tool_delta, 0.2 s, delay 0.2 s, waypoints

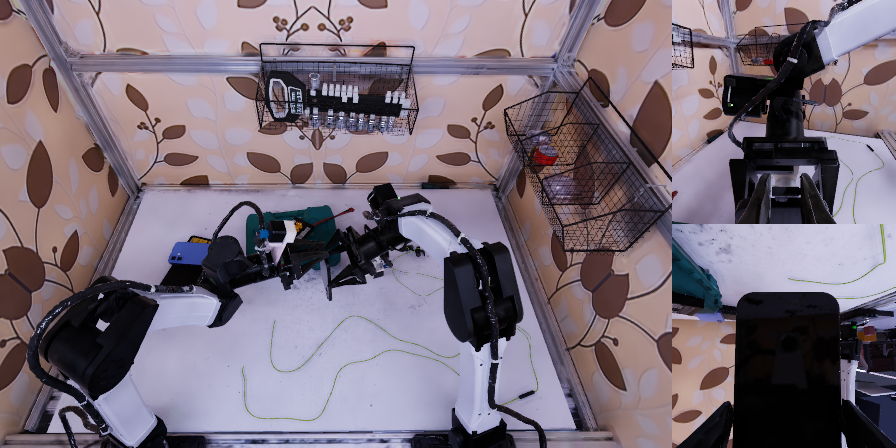R -10 724 478, -83 50 -23, 26 -1 -96, 71. L -30 647 470, 96 -7 29, 29 2 -96, 18. Camera 895, 0 77 64, 100 -1 0

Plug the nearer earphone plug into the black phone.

R496500499500497499479 L484500499500495495485
